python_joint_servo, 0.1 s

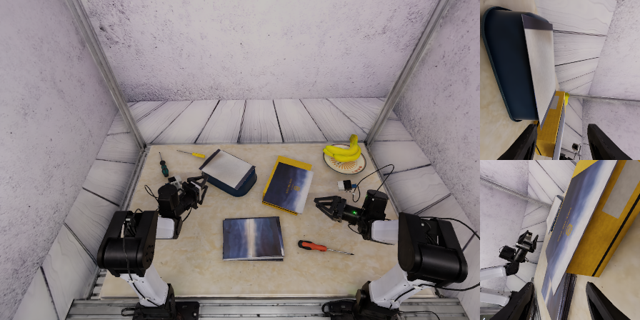R joints -13 94 28 32 -69 37, 333 -219 109, 50 84 -20, 24 -35 -91, 55. L joints -1 98 31 55 31 -83, 416 209 131, 82 -54 -18, 15 -11 98, 49. Camera -130 58 880, 66 1 -75, 0 -100 -2
right.servo_j([-0.223, 1.638, 0.492, 0.566, -1.208, 0.644])
right.gripper.move(0.055)
left.servo_j([-0.011, 1.710, 0.533, 0.952, 0.548, -1.449])
left.gripper.move(0.049)

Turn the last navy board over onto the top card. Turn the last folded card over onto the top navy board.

right.servo_j([-0.256, 1.885, 0.562, 1.068, -1.333, 1.218])
right.gripper.move(0.050)
left.servo_j([-0.034, 1.914, 0.547, 1.290, 0.521, -1.510])
left.gripper.move(0.050)
